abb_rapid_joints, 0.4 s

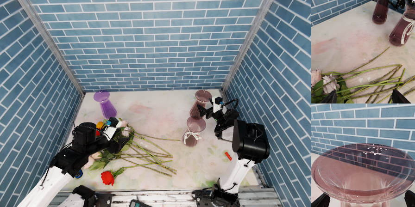R joints -17 114 46 68 -45 0, 482 -330 168, 88 47 0, 47 -88 0, 92. L joints -22 50 43 -26 22 9, 247 136 236, 57 -64 -51, -72 -69 6, 69. Camera -60 -25 846, 63 0 -78, -2 -100 -2
T_ROB_R: MoveAbsJ [-16.8,113.6,45.7,68.2,-44.8,0.1], vmax, fine, tool0;
T_ROB_R: g_MoveTo 92.0;
T_ROB_L: MoveAbsJ [-22.0,50.0,42.8,-26.1,22.4,9.4], vmax, fine, tool0;
T_ROB_L: g_MoveTo 69.1;

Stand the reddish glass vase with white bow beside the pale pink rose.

T_ROB_R: MoveAbsJ [-23.3,96.6,40.3,47.9,-52.9,-7.0], vmax, fine, tool0;
T_ROB_R: g_MoveTo 70.9;
T_ROB_L: MoveAbsJ [-35.1,59.3,38.9,-1.2,13.1,1.9], vmax, fine, tool0;
T_ROB_L: g_MoveTo 92.6;
